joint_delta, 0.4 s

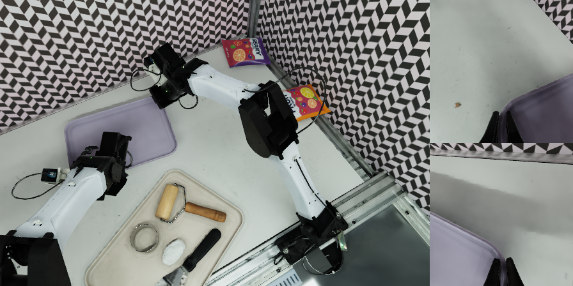R joints 15 133 114 -35 -11 7, 563 -113 79, 49 32 -81, 27 -94 -21, 8. L joints -33 116 83 -45 -49 -95, 412 189 78, 50 57 -65, 85 -48 23, 9. Camera -3 -5 804, 42 -23 -88, -48 -87 -1

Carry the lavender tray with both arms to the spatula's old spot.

R501505499509506502492 L500501491506504507491
